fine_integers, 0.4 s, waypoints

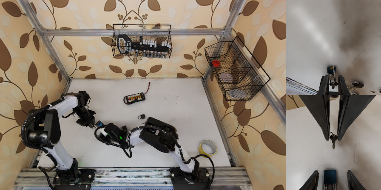R 239 195 37, 42 75 -51, 87 -49 0, 46. L 273 255 65, -13 -19 -97, 88 -47 -3, 12. Camera -156 -61 892, 63 0 -78, -1 -100 -1
23875,19459,3667,-20400,-11925,-11657,4625,27343,25455,6519,25958,15558,-3257,1236

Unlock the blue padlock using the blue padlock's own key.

23427,19390,2938,-20352,-12141,-11407,4679,27039,25569,6511,26012,15589,-3301,0
